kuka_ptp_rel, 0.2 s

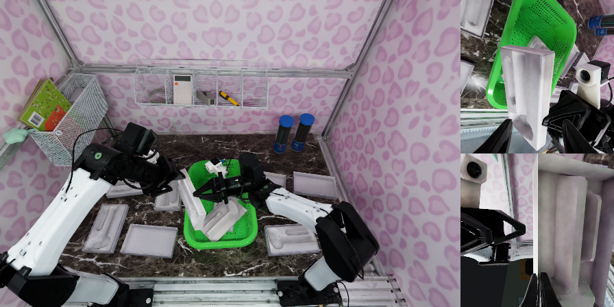R joints 34 89 53 25 -64 78, 240 46 268, -16 98 -10, 4 -9 -99, 1. L joints -28 83 98 -76 17 -59, 262 108 307, 27 -48 -84, 37 -75 55, 53. Camera -109 -32 876, 64 -4 -77, -5 -100 1

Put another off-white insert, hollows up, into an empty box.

R: PTP_REL {A1 0.00, A2 0.00, A3 0.01, A4 -0.13, A5 0.00, A6 -0.11}
R: GRIP(0.0)
L: PTP_REL {A1 -0.10, A2 -0.11, A3 -3.48, A4 3.46, A5 0.72, A6 0.29}
L: GRIP(54.2)
